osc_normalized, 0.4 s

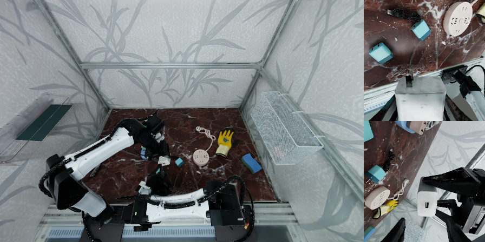R 151 26 201, 95 -7 -31, 31 45 84, 54. L 217 28 186, -15 -42 -90, 10 -91 41, 54. Camera -48 -58 797, 64 0 -77, 0 -100 0

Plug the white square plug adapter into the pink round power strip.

[0.136, 0.028, -0.036, 0.052, -0.048, 0.007, -0.15, 0.003, -0.002, 0.000, 0.000, 0.000, 0.000, 0.72]
